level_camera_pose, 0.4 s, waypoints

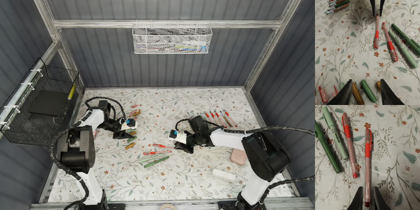R 95 845 429, -65 75 12, 15 -3 99, 19. L -134 782 472, 75 66 6, -7 16 -98, 46. Camera 877, -1 77 64, 100 1 0
R524711357435575512515497599019 L467695368575566506493516402046

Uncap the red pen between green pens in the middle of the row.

R524713357436576512516498599027 L466695368575566506493517402046
